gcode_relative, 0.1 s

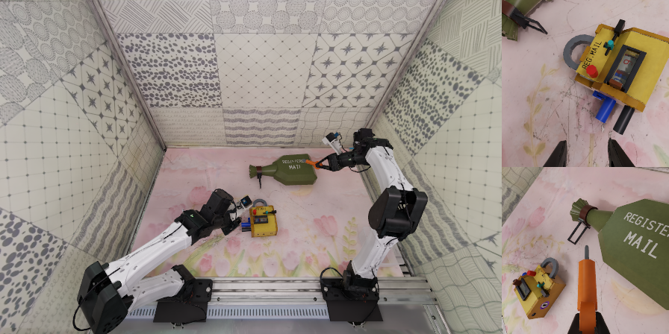R 421 -229 230, 28 75 -61, 62 -62 -48, 10. L 225 115 154, 48 -42 -77, -82 -53 -22, 34. Camera -128 62 882, 63 0 -77, 0 -100 0

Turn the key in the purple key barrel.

T1 G91 G1 X-4.6 Y6.6 Z2.8 A0.3 B0.6 C0.5 S0.0
T2 G91 G1 X-0.3 Y-2.1 Z1.1 A0.4 B-1.0 C-0.8 S34.9
